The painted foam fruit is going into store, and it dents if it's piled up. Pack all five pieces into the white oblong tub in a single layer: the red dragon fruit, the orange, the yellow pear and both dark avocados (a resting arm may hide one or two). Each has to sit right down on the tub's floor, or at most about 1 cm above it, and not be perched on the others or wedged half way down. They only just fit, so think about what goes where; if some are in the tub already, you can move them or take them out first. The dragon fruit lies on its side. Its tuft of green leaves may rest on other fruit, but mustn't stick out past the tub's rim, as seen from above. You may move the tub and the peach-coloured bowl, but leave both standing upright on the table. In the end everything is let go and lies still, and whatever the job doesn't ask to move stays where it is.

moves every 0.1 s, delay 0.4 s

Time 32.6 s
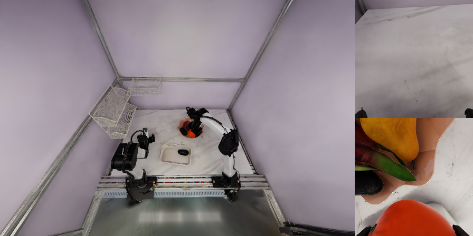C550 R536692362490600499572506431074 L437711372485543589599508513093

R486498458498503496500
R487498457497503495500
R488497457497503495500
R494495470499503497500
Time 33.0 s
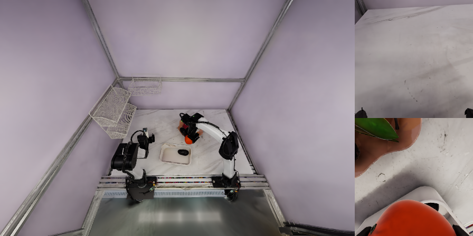C550 R529693350495600496573501432074 L437711372485543589599508513093

R496496472498503497500
R497496474498503497500
R496495474498502497500
R496496474498502497500
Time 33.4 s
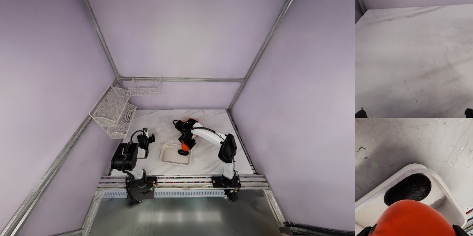C550 R523695337500600492573495432074 L437711372485543589599508513093

R498496477498502497500
R500497482498502498500
R501497484497502498500
R501498485497501498500
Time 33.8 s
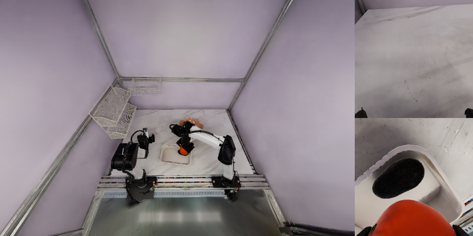C550 R519696329503600491573492432074 L437711372485543589599508513093

R501498485497501498500
R501499484497501498500
R500499484497501498500
R501499486497501498500
